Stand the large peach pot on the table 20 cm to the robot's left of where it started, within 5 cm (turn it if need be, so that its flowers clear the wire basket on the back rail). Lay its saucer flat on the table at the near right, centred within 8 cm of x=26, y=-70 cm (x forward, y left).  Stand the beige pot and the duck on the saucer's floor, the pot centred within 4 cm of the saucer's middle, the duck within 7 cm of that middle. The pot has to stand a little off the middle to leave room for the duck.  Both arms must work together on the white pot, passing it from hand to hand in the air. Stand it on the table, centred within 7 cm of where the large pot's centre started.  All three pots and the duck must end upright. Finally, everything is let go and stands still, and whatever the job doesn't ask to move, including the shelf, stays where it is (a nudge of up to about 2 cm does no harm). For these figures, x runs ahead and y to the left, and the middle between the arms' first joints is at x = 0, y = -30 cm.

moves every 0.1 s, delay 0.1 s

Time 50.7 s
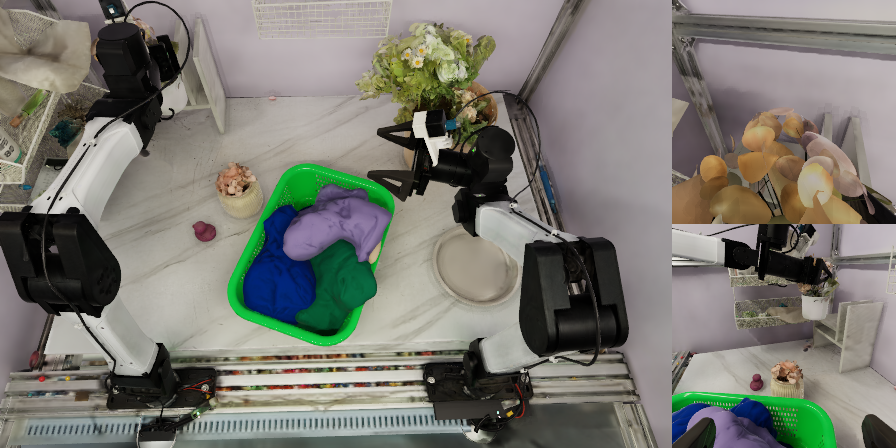C562 R516644364403496522522501597091 L407629416471522593596502529076

L543474466508527500500
L546473466509529500500
L547470467511530500500
L547468468512530499500
L545466470512529499500
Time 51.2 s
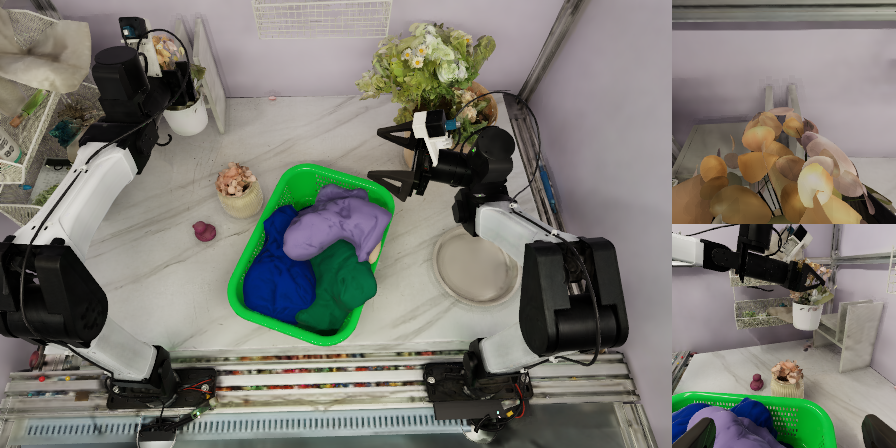C562 R516644363403496522522501598091 L422634406502526597600501497076

L544465472512527499500
L546463472513527499500
L549464470512528499500
L539464474512522499500
L539464473512522498500
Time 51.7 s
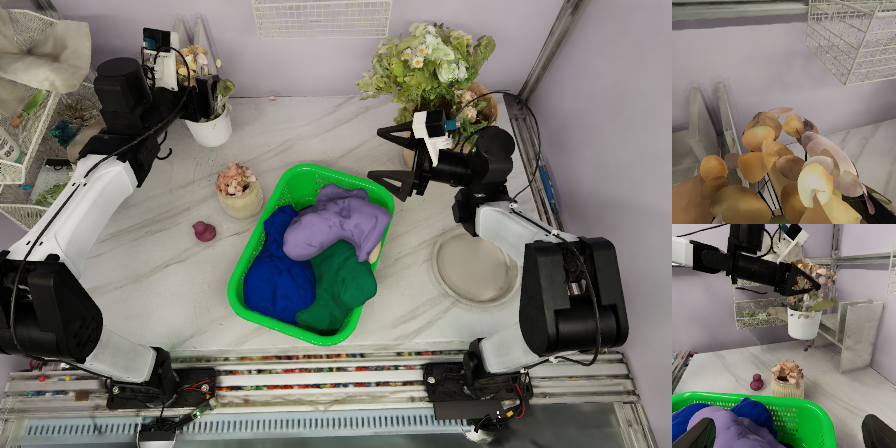C562 R516644363403496522522501598091 L436633401529525592595499470076

L541466471511523498500
L534468473510519498500
L537468471510521499500
L539469469510523499500
L532469472509519499500
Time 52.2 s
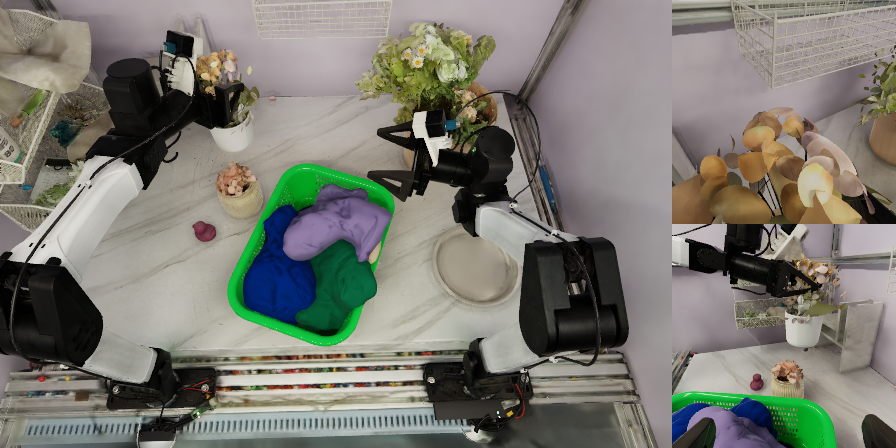C562 R516644363403496522522501598091 L450632395553523582584498446076

L536469471509521498500
L539469470509523498500
L532468474509520498500
L536469474509521498500
L538475474507523498500
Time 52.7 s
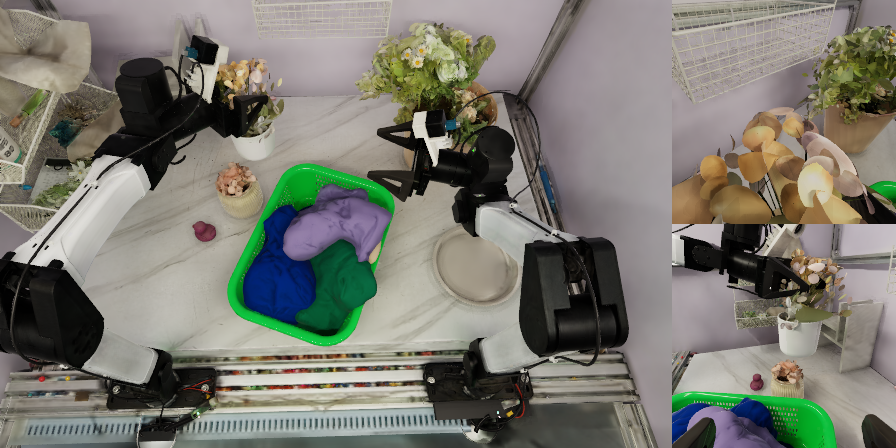C562 R516644363403496522522501598091 L463630388571520568570499428076

L532480478506519499500
L535482475505521499500
L537482474505523499500
L531480477506520498500
L534481474505522498500
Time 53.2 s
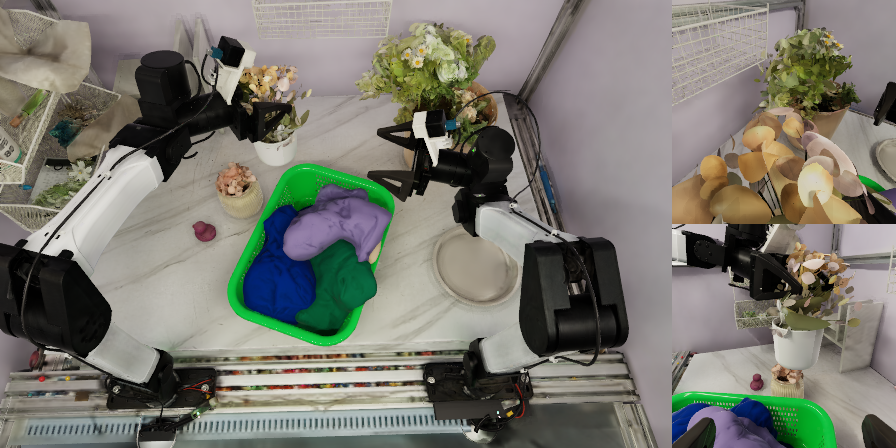C562 R516644363403496522522501598091 L477629383585521549550498413076

L533482473505522498500
L530480476505519498500
L527482475505518498500
L523483477504516498500
L520482479505515497500
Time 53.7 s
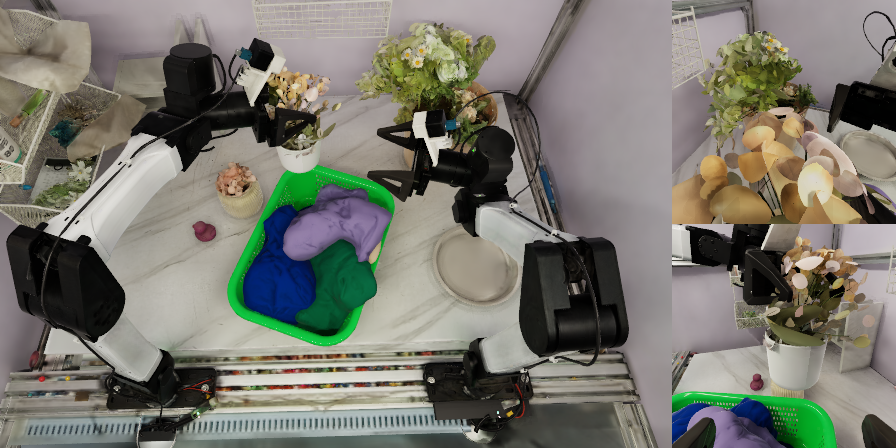C562 R516644363403496522522501598091 L487629379593521532533498406076

L516483482504513497500
L513484483504511497500
L511483484504510498500
L510482485505509498500
L510482485505509498500
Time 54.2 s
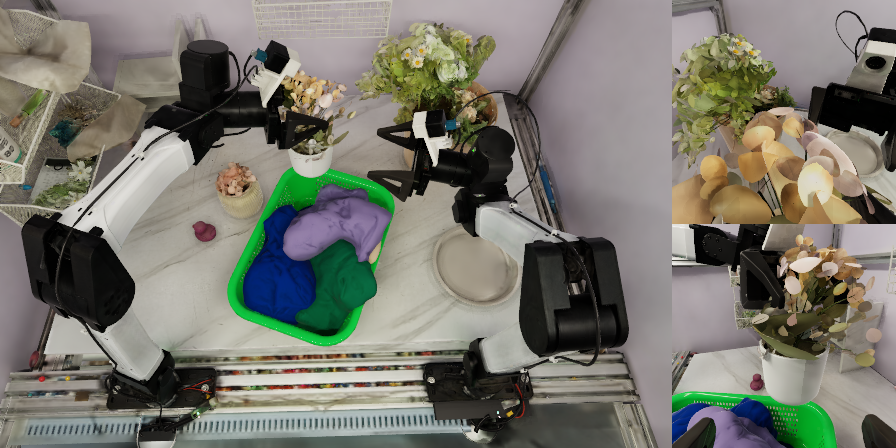C562 R516644363403496522522501598091 L494630376596520520521497402076

L509484485504509497500
L509485485503509497500
L508485486503508498500
L506483487504506498500
L503482488504505497500
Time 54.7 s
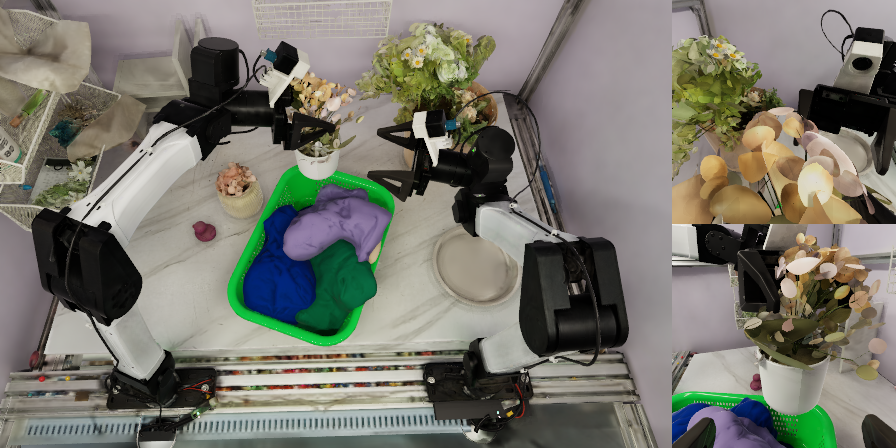C562 R516644363403496522522501598091 L497630374597521514515497401076

L501483489504504497500
L500483490504504497500
L500483490504503497500
L500483490504503497500
L500484491504503497500
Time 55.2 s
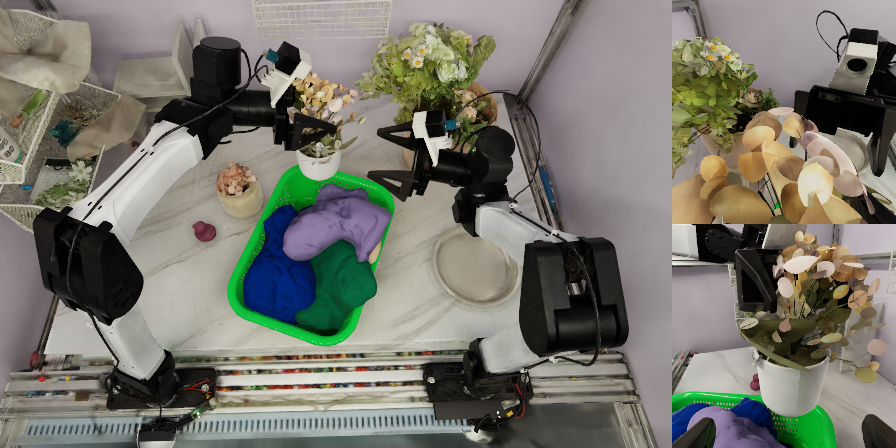C562 R516644363403496522522501598091 L497630374597520513514497401076

L500484492504502498500
L499485493504501498500
L499486495504500498500
L498488496503500499500
L499493498
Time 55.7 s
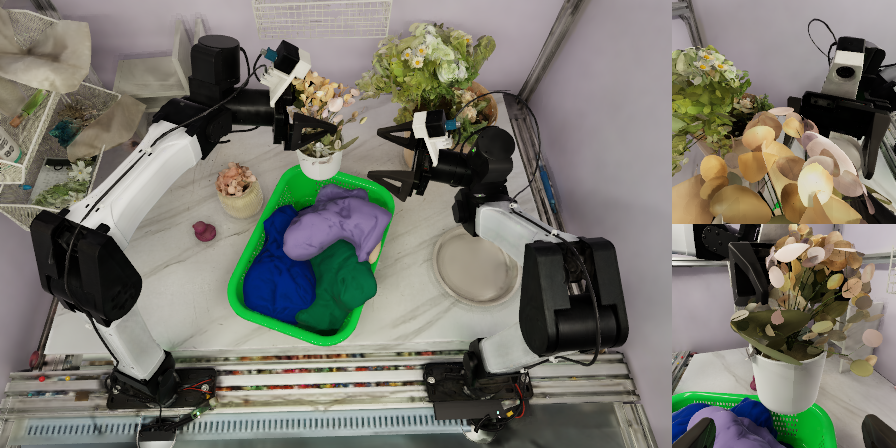C562 R516644363403496522522501598091 L497627372598519511511499401076

hold
L500502501
L500503501
L500503501
L500503501
L500503501
L500503501
L500503501
L500502501
L500502501
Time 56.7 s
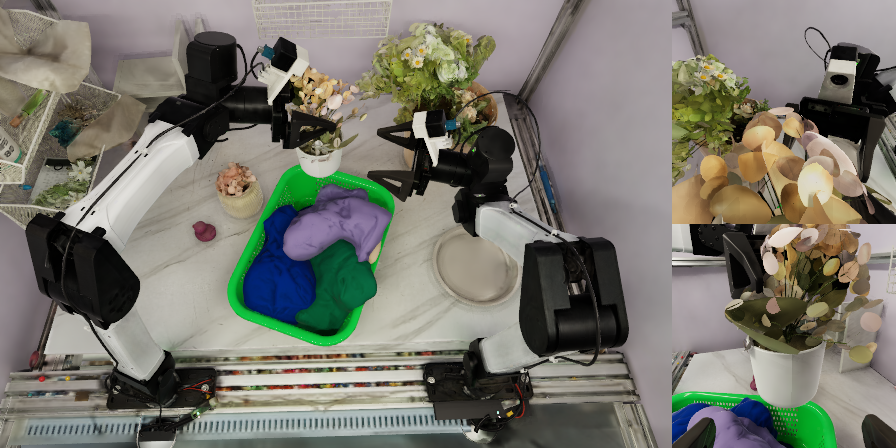C562 R516644363403496522522501598091 L497625371598518511511500401076

L500502502
L500501502
L500501502
L500501502
L500502502
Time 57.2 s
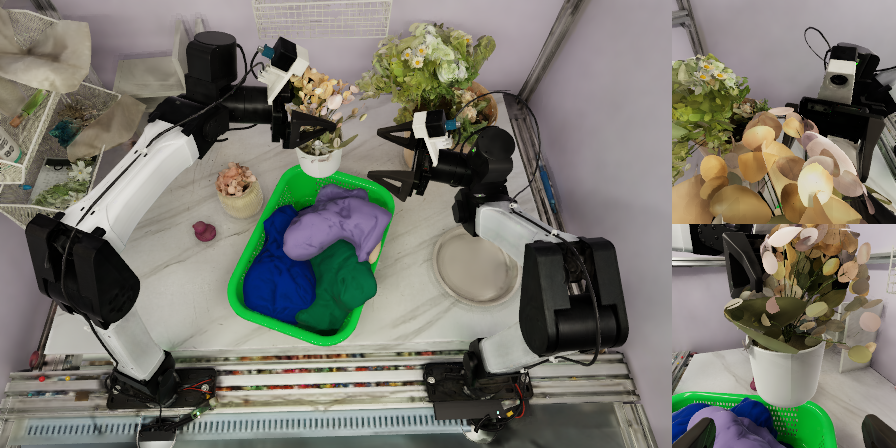C562 R516644363403496522522501598091 L497625371598518511511500401076

L500502501
R490500503 L500502501
R481501505 L500502501
R472501508 L500502501
R467501512 L500502501
R467500517 L500502501
R467502519500503500500 L500502501
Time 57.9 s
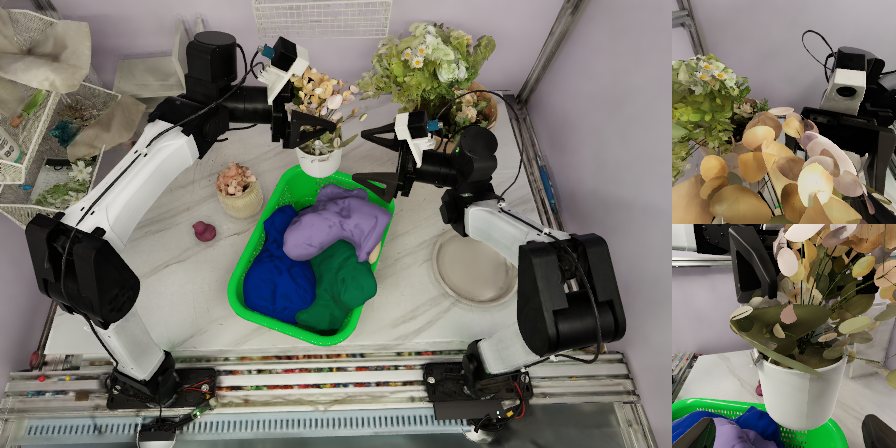C562 R507644363402496519519501598091 L497625371598518511511500401076

R469501519500504500500 L500502501
R473501518500504500500 L500502501
R478501517500504500500
R481500516500503500500 L500502501
R483501514500503500500 L500502501
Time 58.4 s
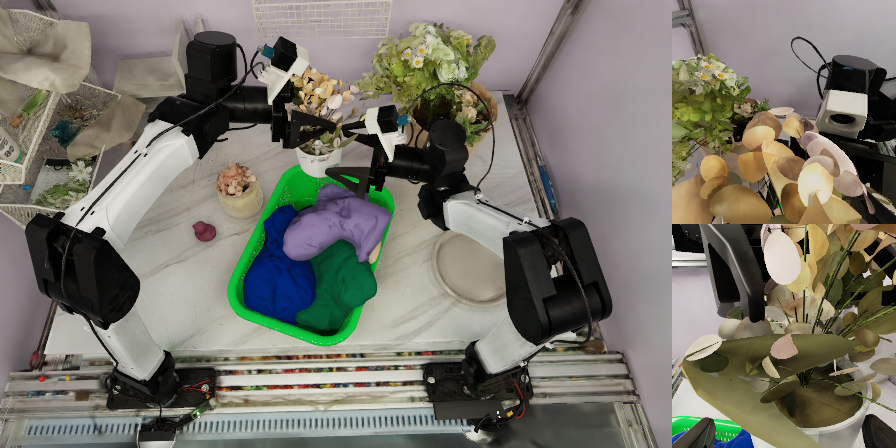C562 R497644366402496520520502598091 L497625371598518511512500401076

R484500512
R485501510
R487500508
R487501508
R486500507
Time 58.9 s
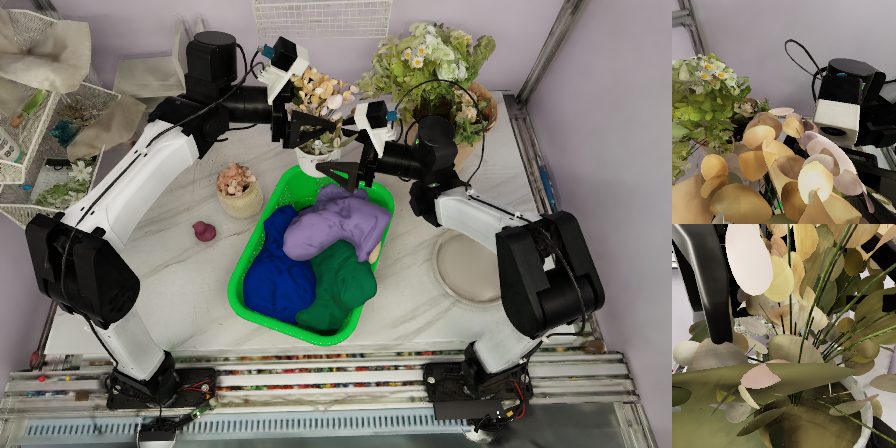C562 R494644368403496522522503597091 L497625371598518511512500401076

R485501507
R488501506
R491501505
R493501505
R493500504
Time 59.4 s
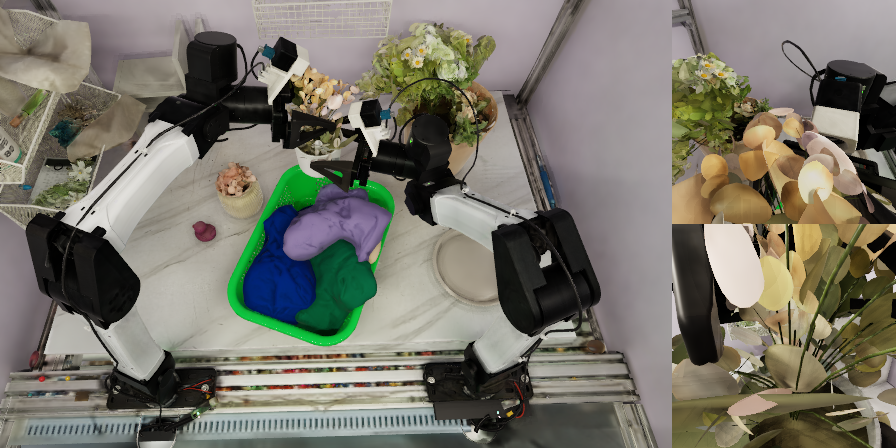C562 R492644368403496523522503597091 L497625372598518511512500401076

R493500504
R493500504
R494500504502500500494
R497500503501500500494
R499500501501500500488
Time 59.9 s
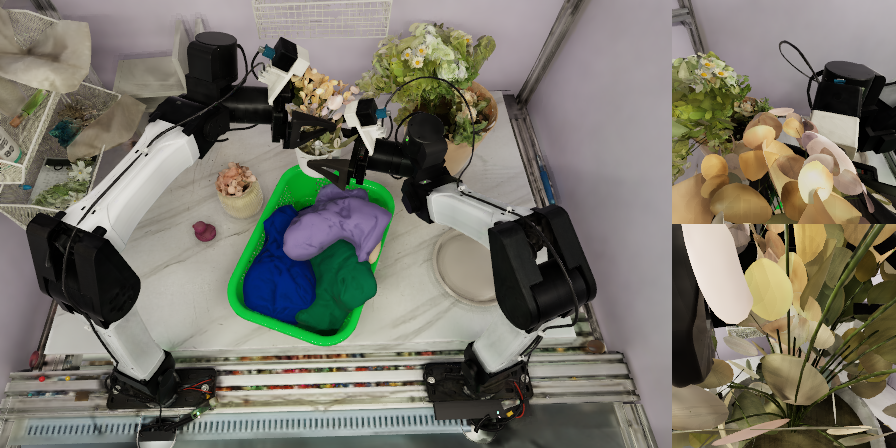C562 R490644369403496522522502597088 L497626372598518511512500401076

R499500500500500500488
R499500500500500500494
R499500500500500500494
R499500500500500500494
R499500500500500500504
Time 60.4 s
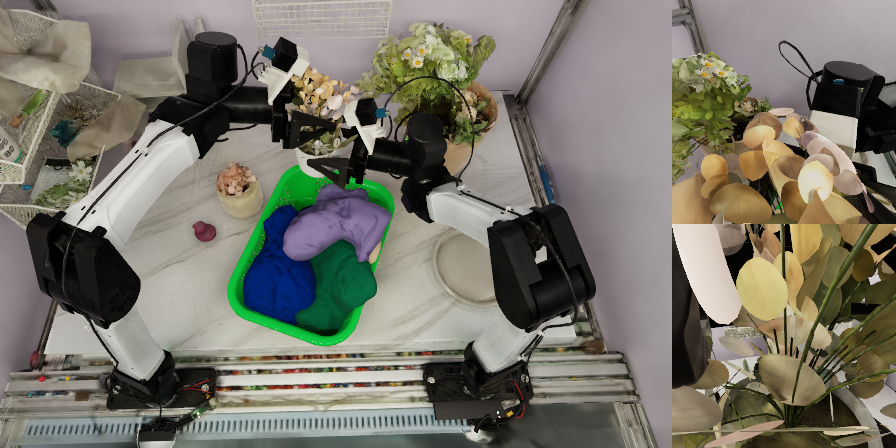C562 R490644370403496522522502597086 L497626372598518511512500401076

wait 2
L501500499500500499515
L501500499500500499515
L500501499500500500510
R503496501 L500502498
R504495501 L500502498
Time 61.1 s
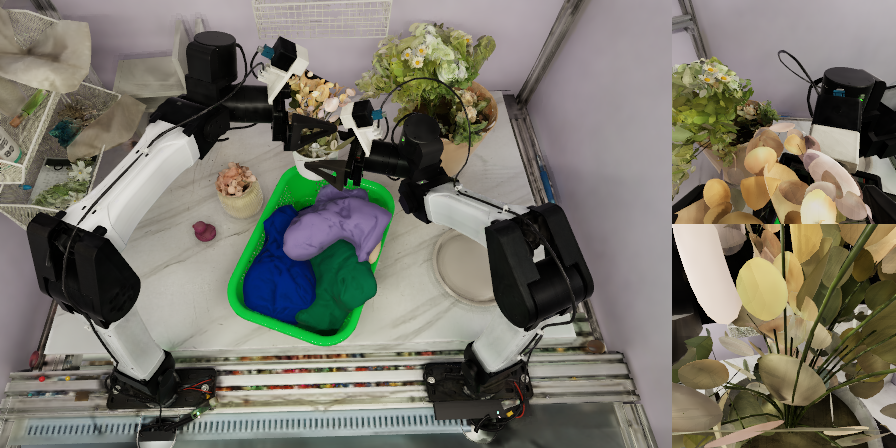C562 R489646369402497521521503598086 L497625372598517512512502401090

R504495501 L500502498
R504495501 L488498497
R503495501 L476494495
R502494500502500501500 L464490494
R502492499503500501500 L455485492
R507491498504500501500 L453491488501500503495
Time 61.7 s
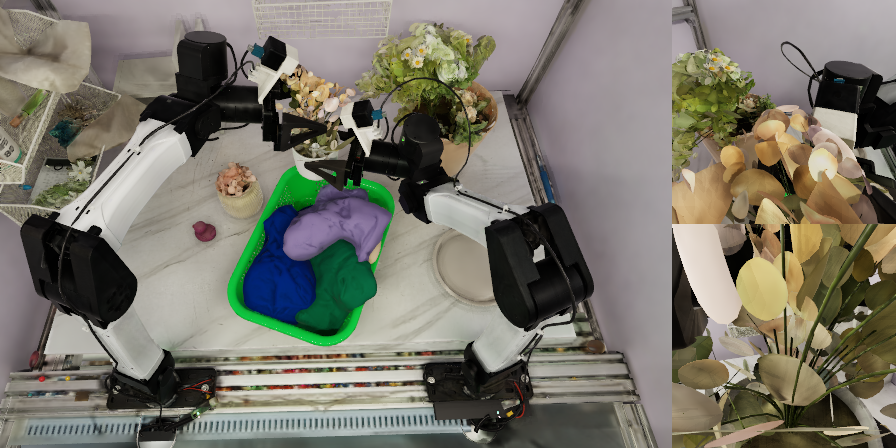C562 R489646369402497522522503598086 L489625373598518512513498401090

R512490496504500501500 L455501485501500505495
R514490495504500501500 L463508486500500506492
R519493492504500501500 L466516486499500507492
R522498488503499501500 L467523485499500509492
R524503488 L467526485499499509492
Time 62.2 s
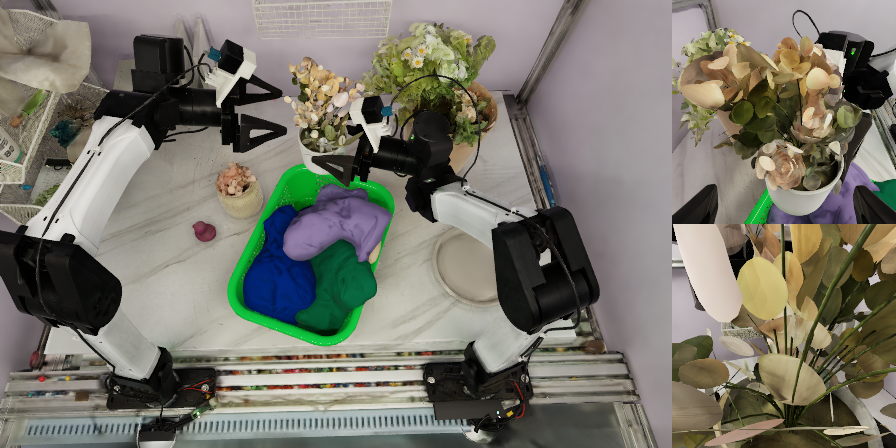C562 R494643370403495525525500597086 L474629371595526515516499401077

R530507489500501500500 L467530484499499510492
R535509488500503500500 L468532484499498511492
R539511487500504500500 L468533486500498512493
R527506489 L476524488501498510500
R527508490500503500500 L476525489501498511500
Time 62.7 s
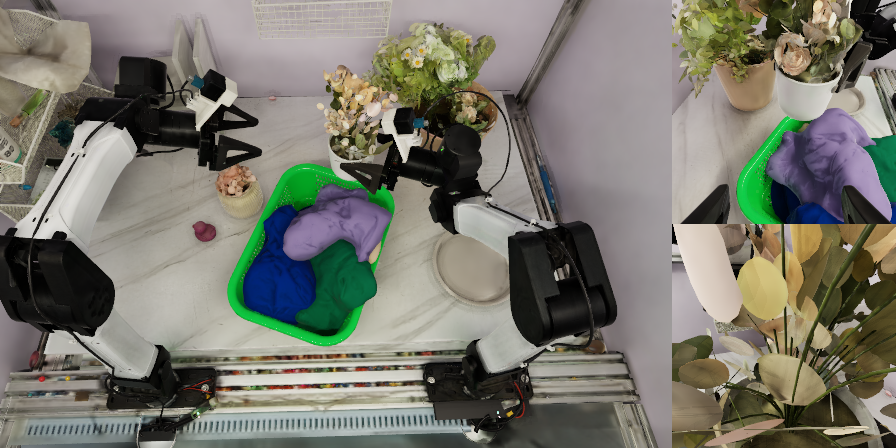C562 R507646369405495531531499595086 L464640368592536516518497402065

R531511490500504500500 L474527489500498512500
R539516489499506500500 L469532489500497513500
R531512492499505501500 L474525491500497511500
R529511492499505501500 L475526490499497511500
R531512491500505501500 L475527490500497511500
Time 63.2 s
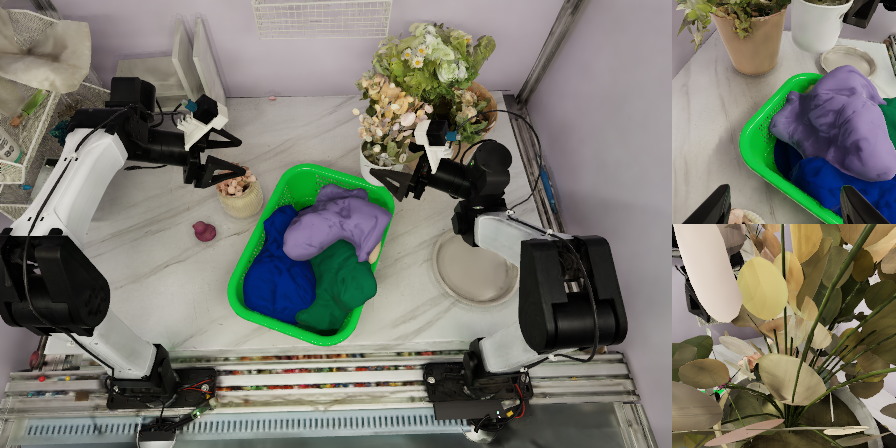C562 R521651369409496541541499591086 L455651366587546519522498402064

R537516490499507501500 L470532489499497512500
R530512492499505501500 L475525491499497510500
R528511492499505501500 L475525492499498511500
R530512493500505500500 L474527491499498512500
R536517493499507500500 L470533489498497513500
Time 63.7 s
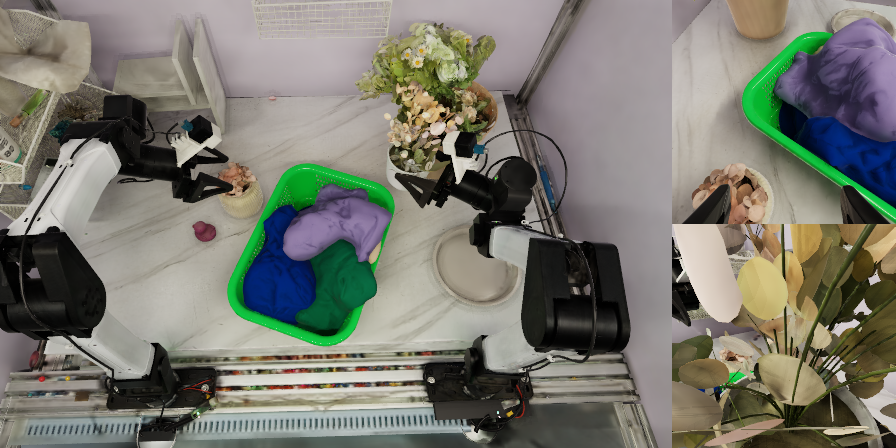C562 R534655368414495550550498586086 L447662364580556521526500403064

R529516494498505501500 L475526490498497511500
R527517496497505501500 L475526491498498511500
R529521498496505502500 L474525492499498511500
R536524500495507502500 L470531492499497512500
R529522499495505502500 L475526493499498510500
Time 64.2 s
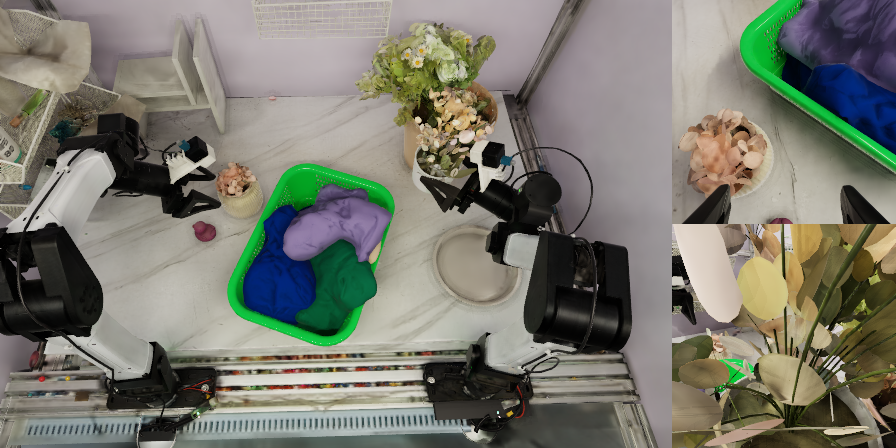C562 R548658369420494560560495580086 L438674361572566522530499405064

R527520500496505502500 L476525494499498511500
R529519501496505502500 L476525495499498511500
R536522504496506502500 L473531493497498511500
R529518503496505502500 L478524494498498509500
R528514506497505502500 L481521495498499508500
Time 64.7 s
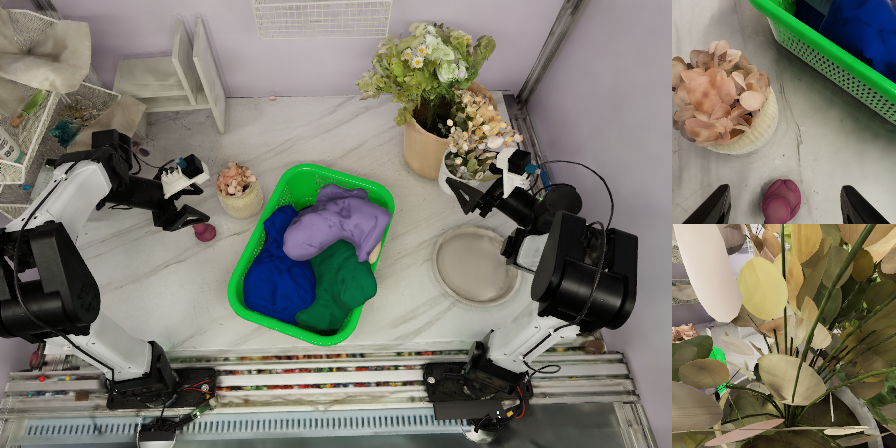C562 R563665371428495569569497572086 L429684359563574523534501406064

R529511509498505501500 L484520495497499507500
R536514513498506502500 L484521495496499506500
R530515510497505502500 L486518495496499505500
R528515511497505503500 L489516495496499504500
R529513513497505502500 L490514494497500504500
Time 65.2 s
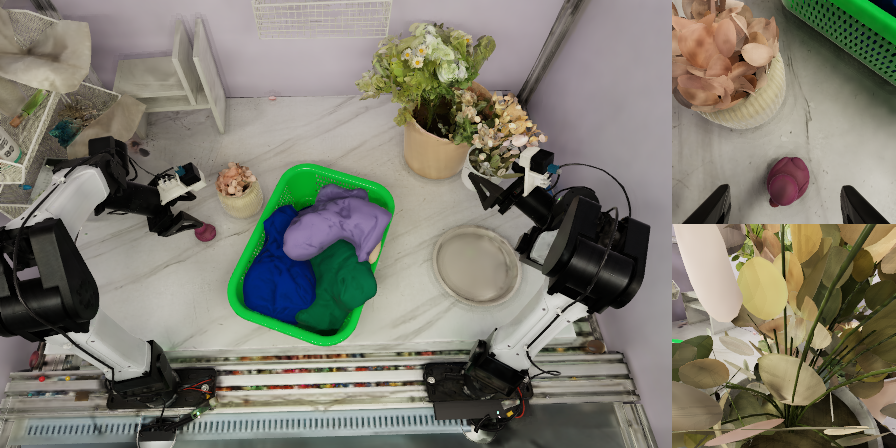C562 R576668376435495576576496565086 L425689359557578524535503406064

R536514517497506502500 L490514494496499503500
R529514513497505503500 L491512494496499503500
R527518516496506504500 L493510494496500502500
R526521520496507504500 L496508494496500501500
R532520527496509504500 L496508494496500501500
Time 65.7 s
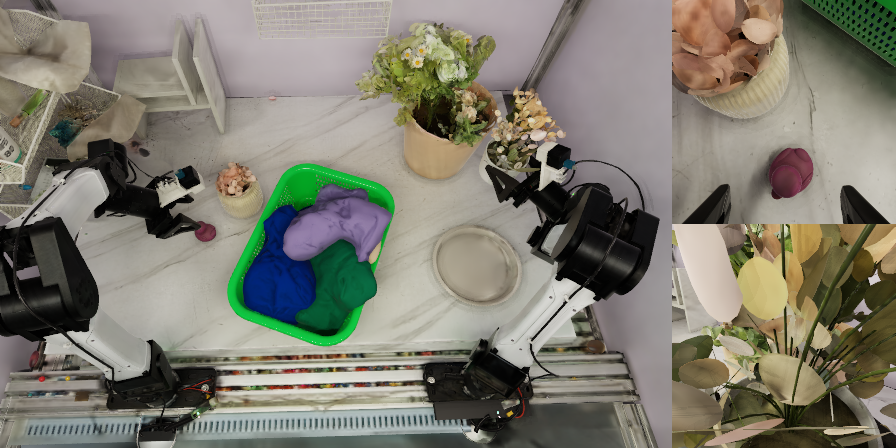C562 R587671383440494580580495560086 L423691359555580524536504407064

R528518521496508504500 L496507494496500501500
R526520525496509504500 L496507494496500501500
R523523529496509504500 L497506494497500500500
R524526537496510504500 L499504494
R519524528495508504500 L500502495
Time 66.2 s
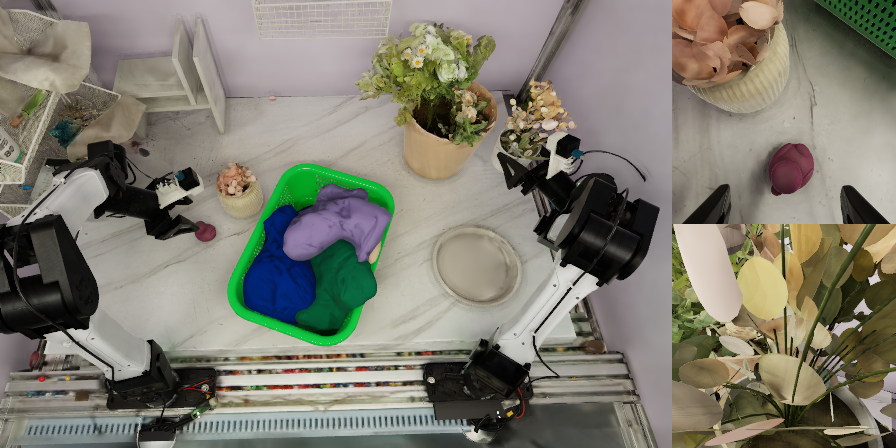C562 R599675394449493586586495551086 L422693358554581523536502407064

R511524531495507504500 L501500497
R505524535496507503500
R505526544497508503500
R503526533496506504500
R502528533495507504500
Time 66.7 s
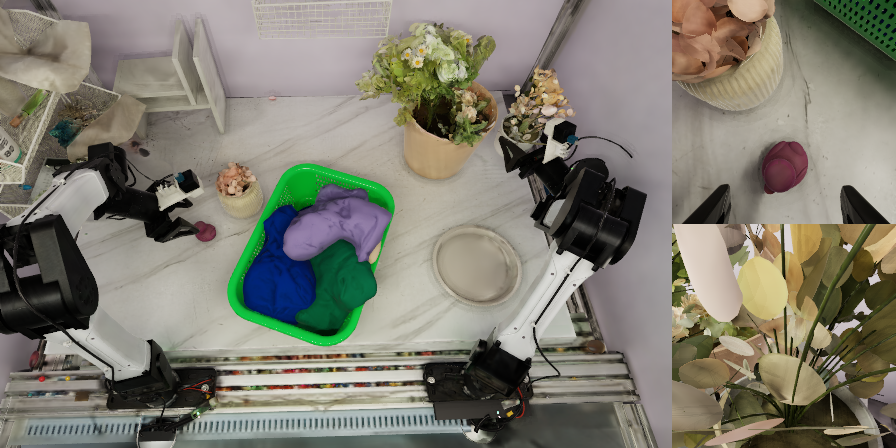C562 R602679408456492589590495544086 L422693357555581522536501407064

R501528534495507503500
R499525533496506503500
R497531529496505503500
R497535523496504503500
R500532516496504502500
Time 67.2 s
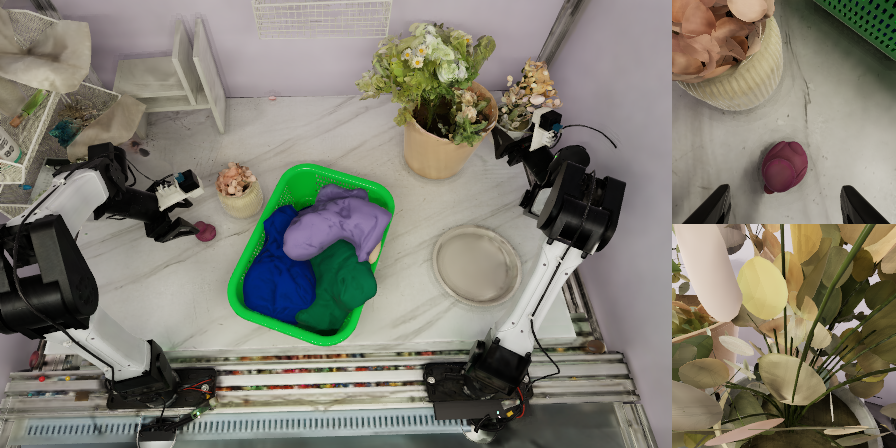C562 R601685419461492592592496539086 L422693357555581522536501407064

R499532510496503502500
R498529506496502502500
R497525506497501502500
R496524504497500502500
R495522502
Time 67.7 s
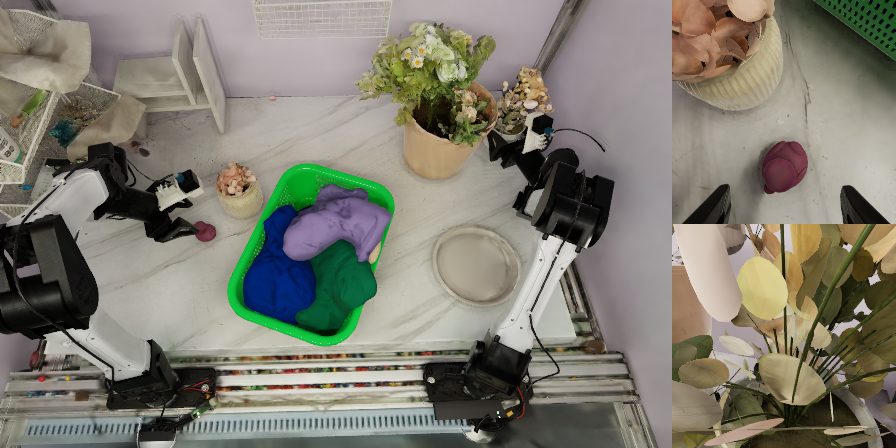C562 R602692422464494593593499536086 L422693357555581522536501407064

R495520501
R495517501
R495516501
R495516501499499501500
R495516501
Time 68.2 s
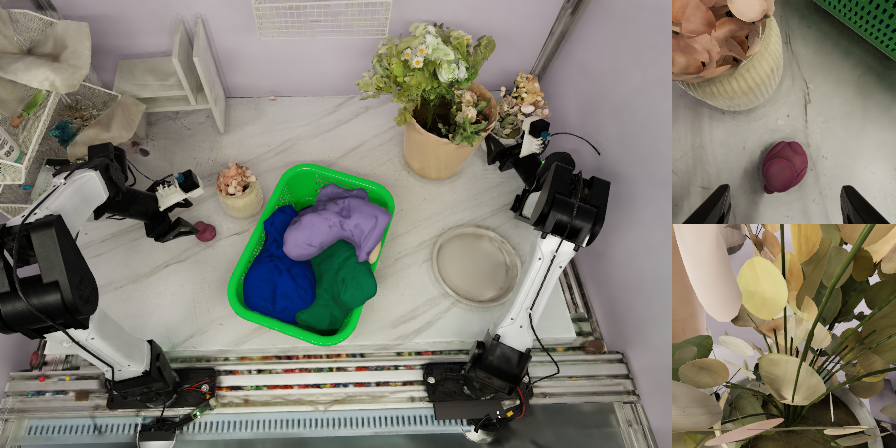C562 R602696422464495593593500536086 L422693357555581522536501407064

R494515500
R494514500498499501500
R494512500
R494511500
R494511500
R494511500
R494511500498499501514
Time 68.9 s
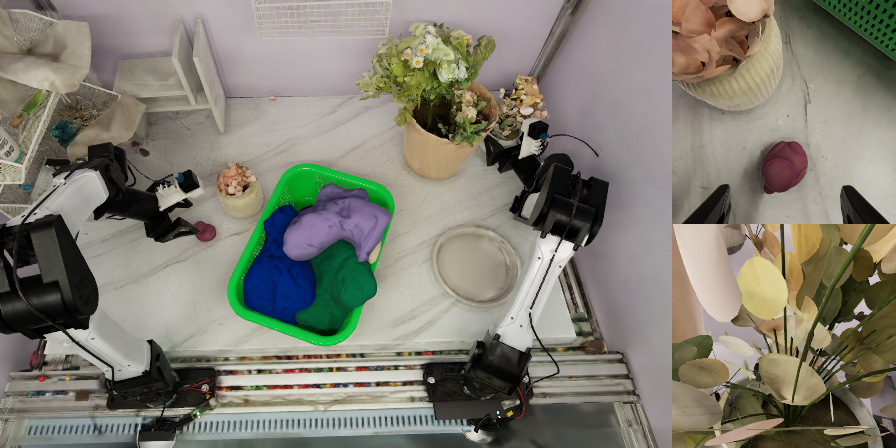C562 R602698422464495593593500536086 L422693357555581522536501407064

R495510500498499501506
R496508499499500501505
R498507499
R500508499
R500507499
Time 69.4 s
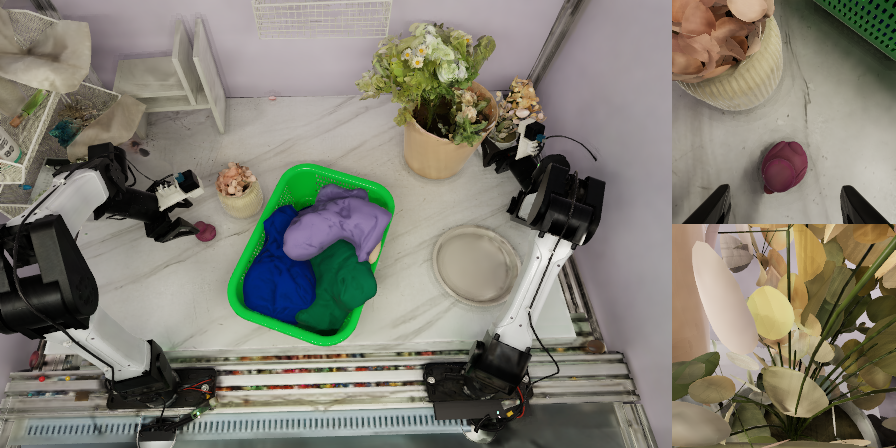C562 R601699422464495593593500536091 L422693357555581522536501407064

R500505499
R500503499
R500503499
R500503499
R500503499
R500503499
R500503499
R500503499
R500502499
hold
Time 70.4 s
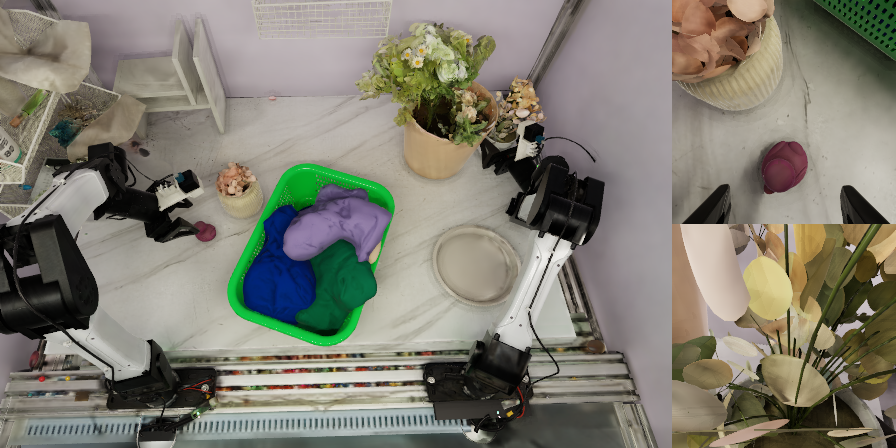C562 R601700422464496593593501536091 L422693357555581522536501407064

hold
hold
hold
R502499496 L502510502
R503499491 L505520503
R506497486 L507530504
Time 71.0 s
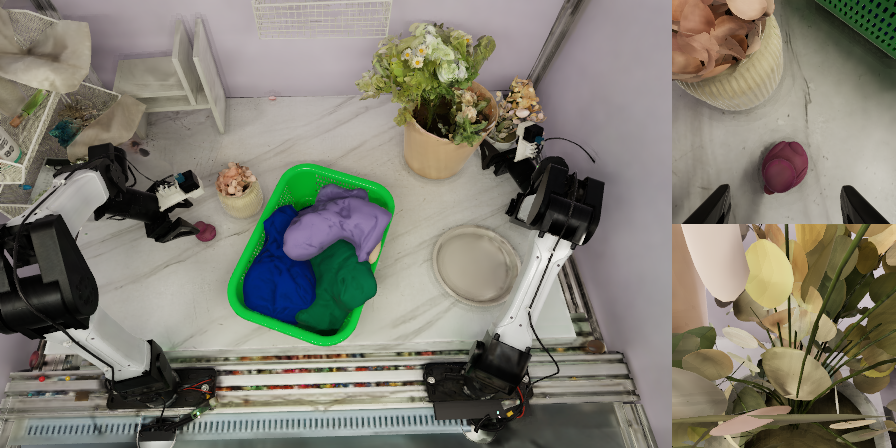C562 R601701422464497593593502536091 L422694357555581522536501407064

R507492482 L508537507
R511488477 L509537508
R514489471 L508534509
R515487470 L506526509
R513485472502498498500 L504521509
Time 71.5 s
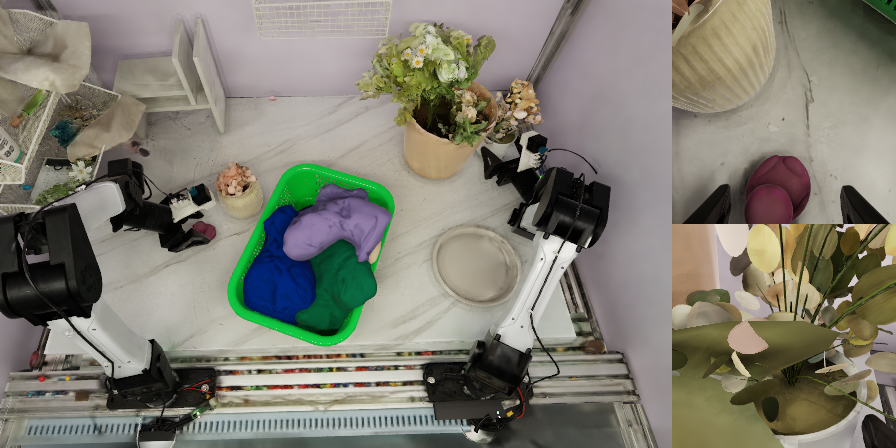C562 R603702414465498594594503535091 L425706357555581521535500406064

R510476471501498498500 L503514507
R509467470501498497500 L502510505
R507452471501498495500 L502508502
R506441475502497493500 L502508500
R504446481502497493500 L502508499
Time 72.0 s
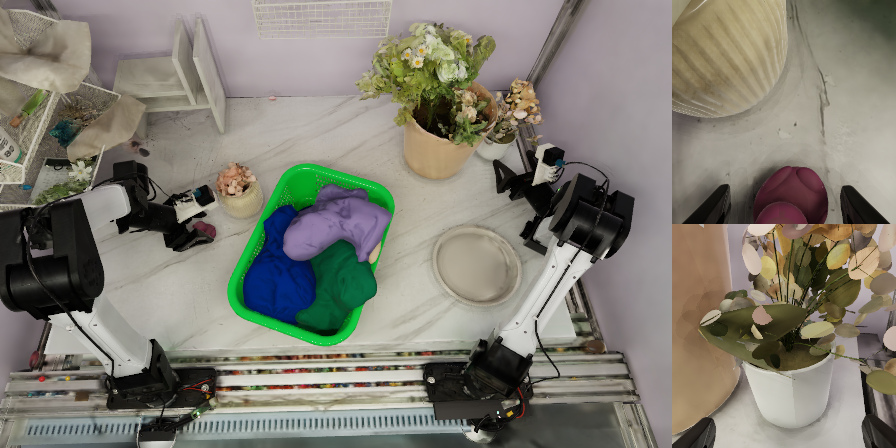C562 R607695402466502594594507534091 L425709360554580524536503407064

R501450482499497494500 L502507499
R499457482496497495500 L502506499
R498456480494498496500 L501503500
R499464485496498495500
R499467486496498496500
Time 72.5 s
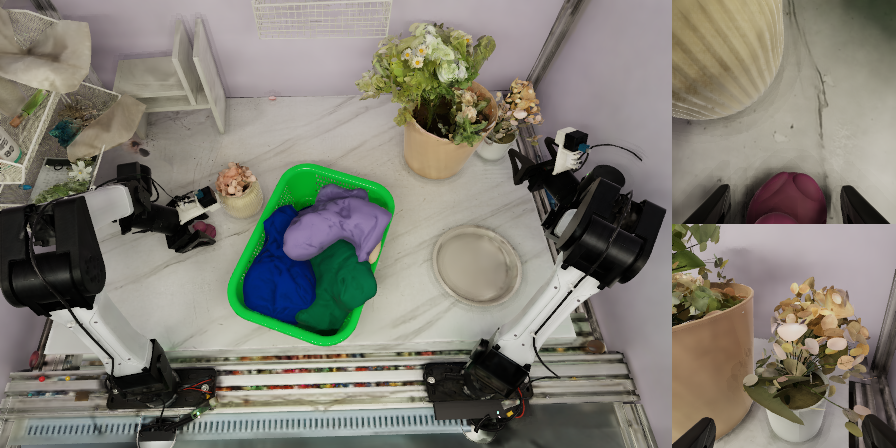C562 R608679396465506594594503535091 L426710359555581522536501407064

R498473486494498497500
R498472485494498497500
R498467486497498496500
R499468489498498496500
R500472492499498496500
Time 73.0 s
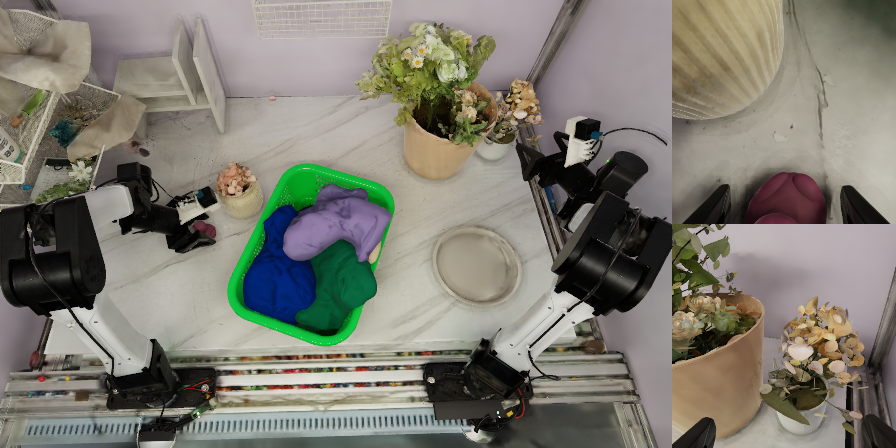C562 R607670392465514593594505534091 L426710359555581522536501407064

R500473493500498496500
R500472493501498496500
R501472494503498495500
R501470495503498495500
R501470495504498495500
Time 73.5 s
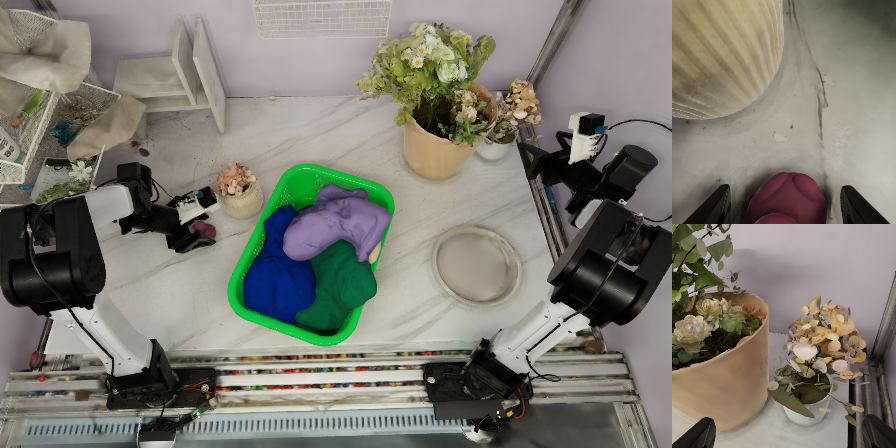C562 R606668390465519592594507534091 L426710359555581522536501407064

R501468495504498495500
R501469496505498494500
R501472497505498494500 L499500500500500501495
R501475497505498495500 L499500500500500500495
R501476497505498495500 L500500500500500500492
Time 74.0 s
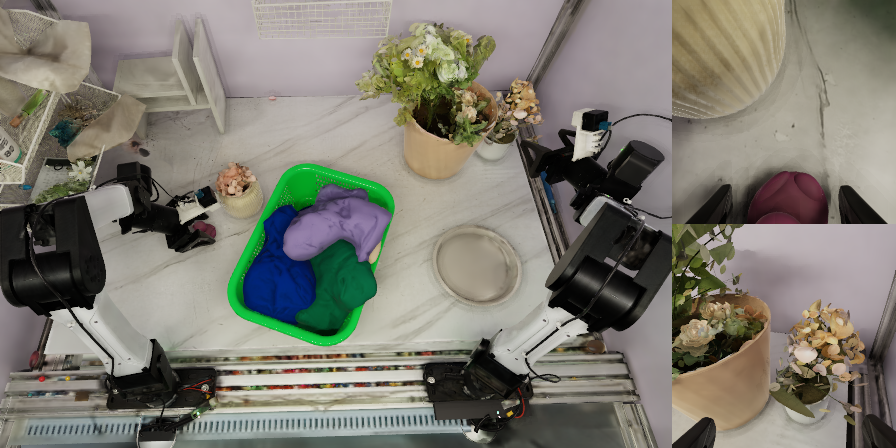C562 R606666390465520591594507534091 L426710359554581522536501407061

R501475498506498495500 L500500500500500500492
R501474498507498495500 L500500500500500500492
R501476498506498495500 L500500500500500500492
R499484499504498496500 L500500500500500500492
R499493500502499498500 L500500500500500500492
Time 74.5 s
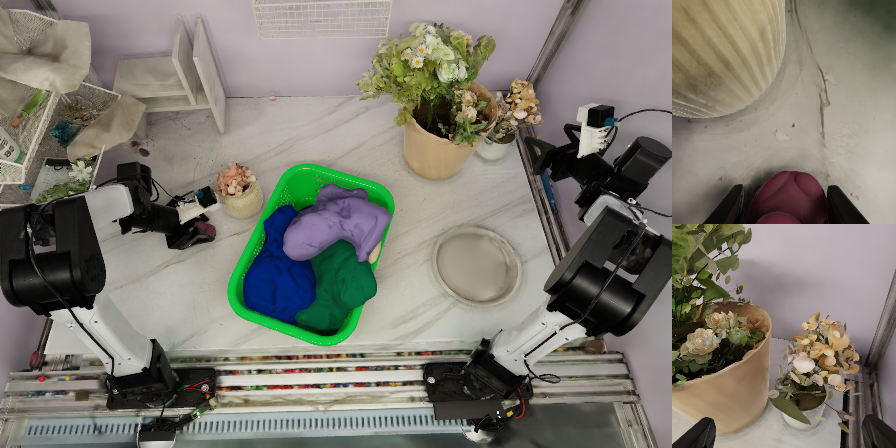C562 R607660389465517592593501536091 L426710359554581522536501407045

L500500500500500500492
R500504500 L500500500500500500492
R500504500 L500500500500500500492
R500504500 L500500500500500500492
R500504500 L500500500500500500495
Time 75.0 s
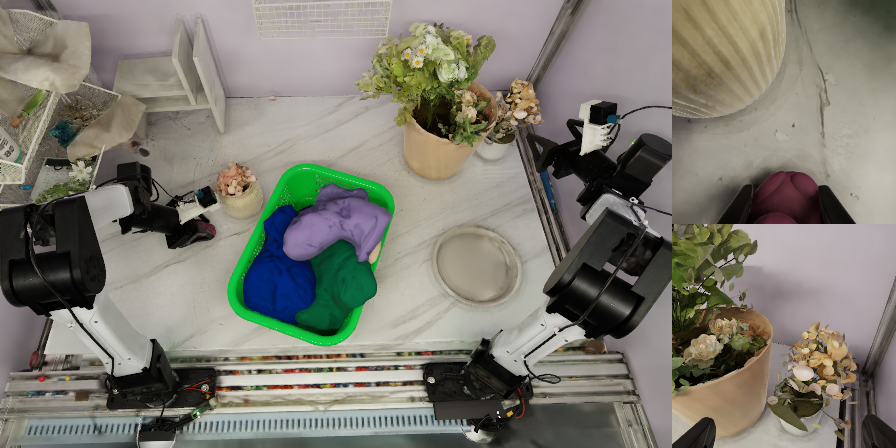C562 R607659389464517592593500536091 L426710359554581522536501407037

R500504500 L500500500500500500495
R500504500 L500500500500500500506
R500504500
R500504500
R500504500
R500504500
R500503500
R500503500
R500503500
R500503500
R500503500
R500503500
R500502500
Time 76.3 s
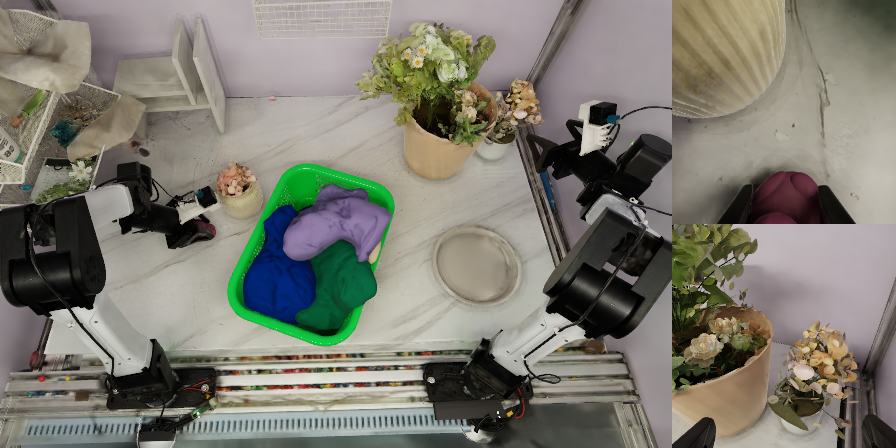C562 R607659389464517592593501536091 L426710359554581522536501407037

hold
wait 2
L498492499
L497484498
L497479497
L499476496
